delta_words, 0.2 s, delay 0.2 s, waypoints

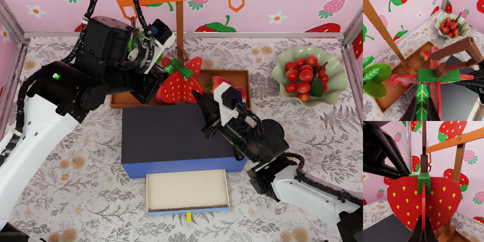R 32 599 351, -70 -12 70, 71 -1 70, 3. L -50 551 374, 54 66 52, 69 0 -72, 15. Camera 867, -1 90 43, 100 1 0

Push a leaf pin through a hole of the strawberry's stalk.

R left 1 near 1 tipaway 0 close 3 L right 3 away 3 ccw 1 close 15
